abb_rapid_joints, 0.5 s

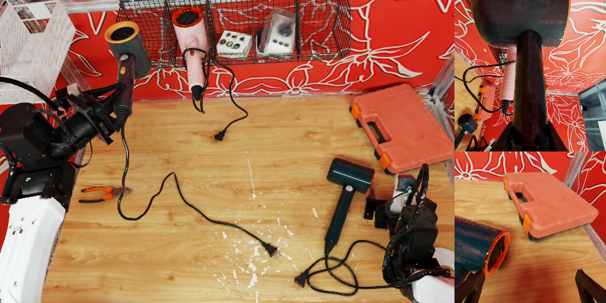R joints 0 82 15 42 10 -3, 354 -339 81, 89 -19 -41, -15 -98 13, 96. L joints 10 82 74 5 47 -90, 438 256 395, 80 -60 -4, 6 1 100, 34. Camera 14 -15 860, 52 11 -85, 4 -99 -10
T_ROB_R: MoveAbsJ [-0.4,82.1,15.4,42.1,9.9,-3.4], vmax, fine, tool0;
T_ROB_R: g_MoveTo 95.6;
T_ROB_L: MoveAbsJ [9.7,82.3,74.0,4.8,47.0,-90.4], vmax, fine, tool0;
T_ROB_L: g_MoveTo 33.6;

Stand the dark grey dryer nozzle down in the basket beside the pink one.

T_ROB_L: MoveAbsJ [7.4,103.8,92.5,10.4,45.4,-90.7], vmax, fine, tool0;
T_ROB_L: g_MoveTo 0.0;
